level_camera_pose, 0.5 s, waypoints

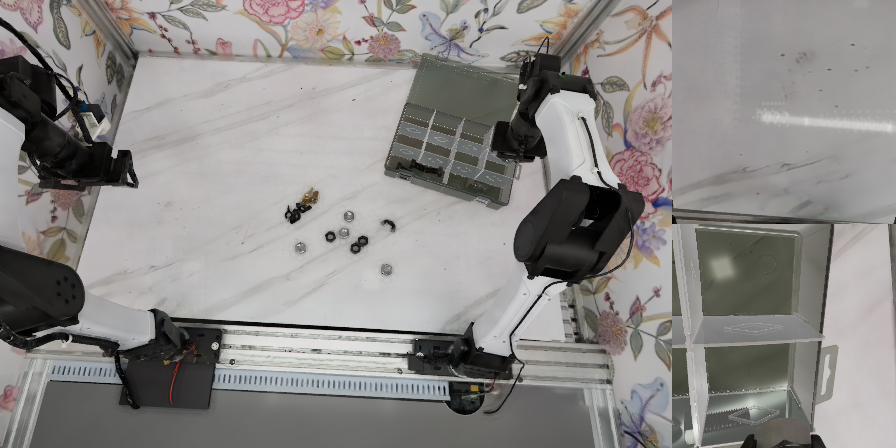R 392 688 381, 25 97 5, 93 -22 -28, 24. L -424 594 272, 0 100 -1, 100 0 5, 95. Camera 792, 0 95 31, 100 0 0
R598672345525597505593478472024 L394649318500600499600500505095

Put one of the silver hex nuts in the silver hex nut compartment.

R600687349527596505591477466000
